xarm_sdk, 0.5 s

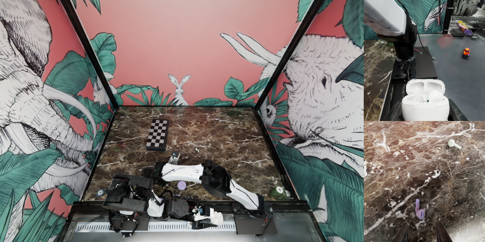R 219 89 52, 65 -31 -69, -41 -91 2, 31. L -42 -85 108, -12 -97 -21, -99 12 3, 49. Camera -121 62 880, 63 -1 -77, -1 -100 1
right.set_servo_cartesian([219.3, 88.6, 51.8, 178.4, -46.3, -23.0])
right.set_gripper_position(284)
left.set_servo_cartesian([-42.2, -85.3, 107.9, 171.8, -77.5, -88.9])
left.set_gripper_position(447)

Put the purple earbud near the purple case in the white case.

right.set_servo_cartesian([230.5, 87.2, 25.6, 178.2, -45.8, -23.9])
right.set_gripper_position(294)
left.set_servo_cartesian([-42.1, -85.5, 108.1, 171.8, -77.5, -88.9])
left.set_gripper_position(66)
